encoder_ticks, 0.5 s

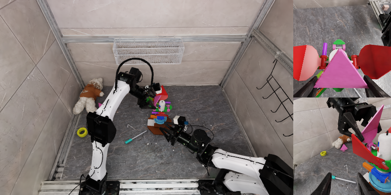R joints 47 68 20 46 -7 12, 245 -27 223, 61 79 -4, 77 -60 -22, 42. L joints -22 124 129 -78 47 66, 384 20 249, -9 -75 -65, -99 11 1, 75. Camera -122 67 897, 64 -1 -77, -1 -100 0
2578,2821,2271,2569,1971,2187,42,1801,3458,3521,1159,2577,2803,75

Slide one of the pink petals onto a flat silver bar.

2578,2821,2271,2569,1971,2187,43,1801,3472,3533,1162,2571,2807,61
